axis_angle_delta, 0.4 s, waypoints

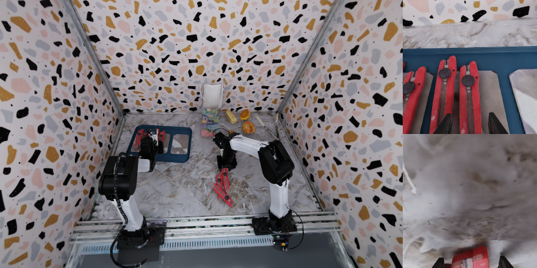R 298 -120 16, -14 3 -99, -3 -100 -2, 49. L 483 257 72, 89 -11 -43, -14 -99 -2, 35. Camera -113 73 882, 61 -8 -79, -9 -100 3

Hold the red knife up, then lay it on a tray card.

right gripper: 0.6
left position: -2.2 -1.2 0.7; rotation: 0.50 0.03 0.87 0.9; gripper: 6.3
